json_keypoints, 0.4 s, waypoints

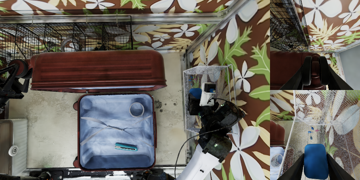R 465 -515 275, 65 -2 -76, -2 -100 1, 53. L 550 109 483, 76 -65 -2, 2 0 100, 46. Camera 449 -241 933, 7 0 -100, -2 -100 0
{"right": {"points": [387.6, -512.7, 366.5, 465.9, -478.1, 274.9, 464.5, -551.2, 275.3]}, "left": {"points": [458.3, 186.6, 485.0, 550.2, 108.6, 516.2, 548.9, 108.6, 450.0]}}

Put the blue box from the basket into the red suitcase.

{"right": {"points": [365.1, -499.5, 414.1, 446.4, -470.7, 324.2, 444.3, -537.9, 325.9]}, "left": {"points": [458.5, 196.1, 488.9, 552.9, 121.7, 496.8, 552.4, 121.8, 475.4]}}
